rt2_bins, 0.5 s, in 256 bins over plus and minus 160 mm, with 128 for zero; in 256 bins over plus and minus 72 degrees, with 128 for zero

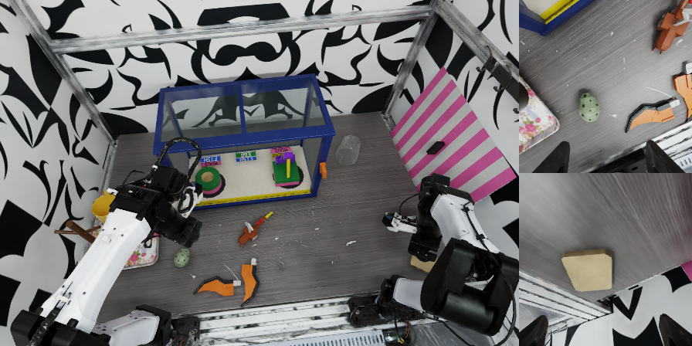R 143 -453 87, -16 -32 -93, 81 -58 6, 94. L 217 213 180, 15 -10 -98, -51 -86 1, 61. Camera -93 30 889, 56 -4 -83, -10 -99 -3

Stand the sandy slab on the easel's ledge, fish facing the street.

0 123 126 112 129 129 127 4 128 128 128 128 128 128 91
